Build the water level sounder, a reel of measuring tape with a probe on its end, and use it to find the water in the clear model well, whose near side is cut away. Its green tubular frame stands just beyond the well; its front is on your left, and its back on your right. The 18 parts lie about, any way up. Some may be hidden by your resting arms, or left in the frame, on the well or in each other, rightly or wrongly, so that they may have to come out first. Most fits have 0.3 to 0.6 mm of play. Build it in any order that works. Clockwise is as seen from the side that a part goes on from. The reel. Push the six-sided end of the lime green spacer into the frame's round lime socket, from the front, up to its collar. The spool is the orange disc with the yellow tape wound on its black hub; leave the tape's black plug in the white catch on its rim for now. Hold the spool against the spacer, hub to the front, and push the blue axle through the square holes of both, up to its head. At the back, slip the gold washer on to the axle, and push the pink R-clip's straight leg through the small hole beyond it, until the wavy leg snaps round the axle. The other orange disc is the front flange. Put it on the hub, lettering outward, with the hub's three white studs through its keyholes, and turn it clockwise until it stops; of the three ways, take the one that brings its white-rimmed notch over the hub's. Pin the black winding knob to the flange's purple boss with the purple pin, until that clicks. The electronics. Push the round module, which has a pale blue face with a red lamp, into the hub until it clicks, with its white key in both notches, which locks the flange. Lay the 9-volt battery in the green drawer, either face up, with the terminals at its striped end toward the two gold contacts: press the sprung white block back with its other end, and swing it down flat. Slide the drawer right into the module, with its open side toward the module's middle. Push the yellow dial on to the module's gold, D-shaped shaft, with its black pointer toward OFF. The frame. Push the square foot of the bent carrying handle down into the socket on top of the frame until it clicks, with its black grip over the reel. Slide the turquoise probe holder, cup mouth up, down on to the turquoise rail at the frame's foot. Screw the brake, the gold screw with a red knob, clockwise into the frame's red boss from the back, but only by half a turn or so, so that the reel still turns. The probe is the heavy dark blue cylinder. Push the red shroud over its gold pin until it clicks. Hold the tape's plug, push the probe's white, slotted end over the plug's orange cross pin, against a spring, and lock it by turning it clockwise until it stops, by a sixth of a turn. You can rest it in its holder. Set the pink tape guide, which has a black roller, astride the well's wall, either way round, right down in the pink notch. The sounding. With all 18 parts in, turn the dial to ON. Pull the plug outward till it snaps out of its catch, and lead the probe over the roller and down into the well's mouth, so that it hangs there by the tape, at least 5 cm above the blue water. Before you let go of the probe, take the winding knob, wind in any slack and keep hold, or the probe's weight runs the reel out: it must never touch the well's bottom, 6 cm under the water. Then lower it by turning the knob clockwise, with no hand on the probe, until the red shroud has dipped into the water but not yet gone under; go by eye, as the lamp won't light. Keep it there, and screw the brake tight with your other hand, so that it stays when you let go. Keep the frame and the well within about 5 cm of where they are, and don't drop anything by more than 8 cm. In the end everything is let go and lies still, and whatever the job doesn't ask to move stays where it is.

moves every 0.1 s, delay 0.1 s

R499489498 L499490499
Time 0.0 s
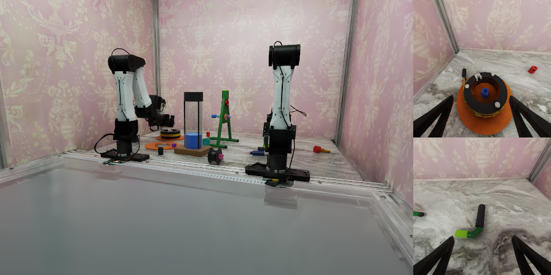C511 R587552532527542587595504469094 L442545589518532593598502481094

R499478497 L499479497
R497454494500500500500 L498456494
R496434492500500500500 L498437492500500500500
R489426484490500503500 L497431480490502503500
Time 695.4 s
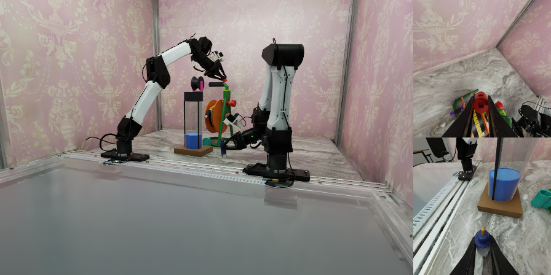C511 R515559493410541515520507598022 L524481578578557527552467421021

R491489506509496510490 L495431434496509484490
R493489504507496507490 L493434432495510485490
R495489502505497505490 L490438430493510485490
R495489502504497505490 L488442429492510486490
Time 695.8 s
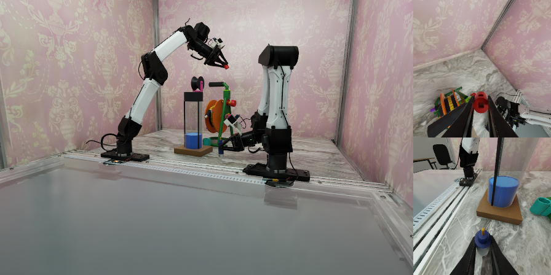C511 R513559495407534516518504598022 L524467558585551516541457420021

R495489501504497504490 L486451427489510489490
R495489501504497504490 L485459425487510492490
R495490500503497504490 L485473426484509496490
R496491500503497504490 L485485427482508500490
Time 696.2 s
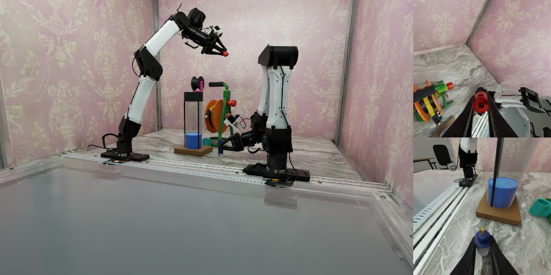C511 R512559495407533516518503598022 L520456535588547502531445423021

R497492499502498503490 L485499430482507505490
R498494498501498503490 L485505433482505506490
R499497498 L488517442485502510490
R500498499 L491528450487499513490
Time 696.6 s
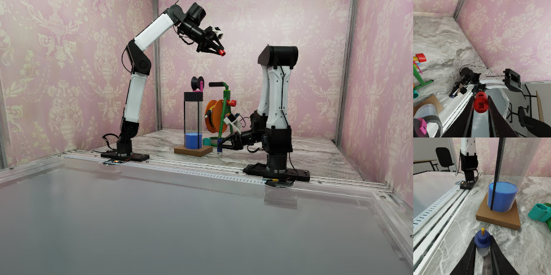C511 R512557496406530515516501599022 L515461511581557483532434432021

L495535462492496514490
L497543469496494515490
L499546477501492514490
L502546482505491512490
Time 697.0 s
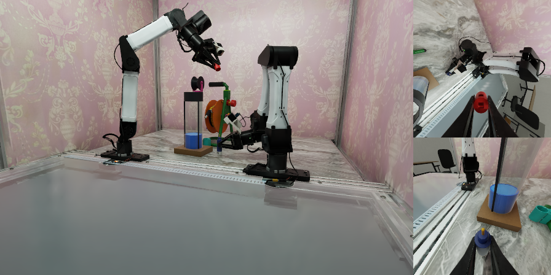C511 R511556495405529514515501599022 L510480494563574475549438439021

L505545488509491509490
L506547492512491508490
L507547497516491506490
L508546499518492504490
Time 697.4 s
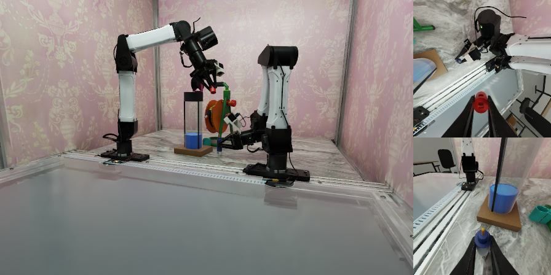C511 R511556495405529514515501599022 L506502486544588483563456436021

L508546503522492502490
L509546506525493500490
L510546510529494497490
L512545512532495495490
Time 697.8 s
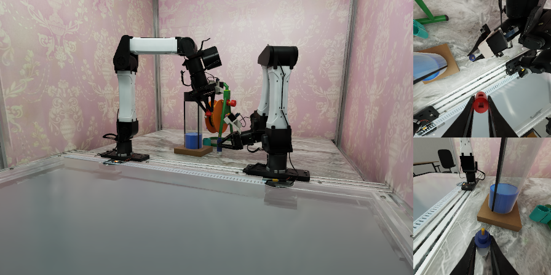C511 R511556495405529514515502599022 L502523483531595503568480429021

L515535514531495492490
L519524514528496490490
L521509514519495490490
L520499512512495490490
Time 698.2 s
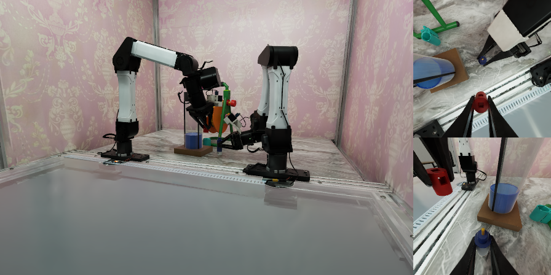C511 R511556495405529514515502599022 L500538484530591528567501426021

L518493510507495491490
L515494507504496493490
L512495505503497495490
L511496504503498496490
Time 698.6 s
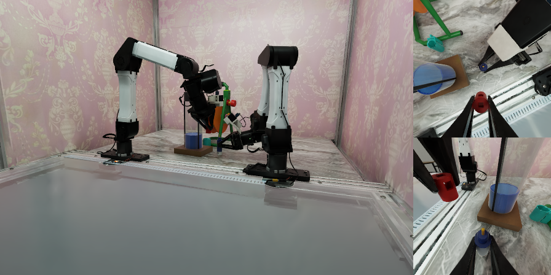C511 R511556495405529514515502599022 L503538486533588534568503427021

L509497503502498497490
L508497502501499497490
L506495501
L504495500
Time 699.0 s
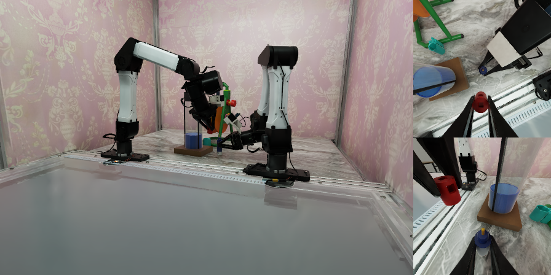C511 R511556495405529514515502599022 L504538487534586537569503428021

L503496500
L501498500
hold
hold
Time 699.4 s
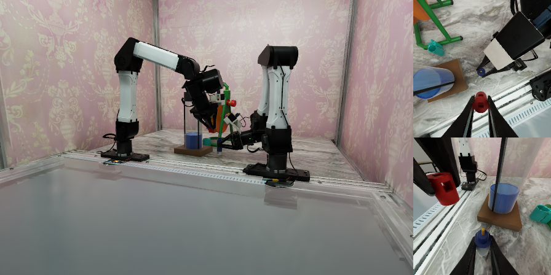C511 R511557495405529514515502599022 L505537486536586537570502428021

hold
R500503500
R500505500
R500507500
R500507500
R500507500
R500507500
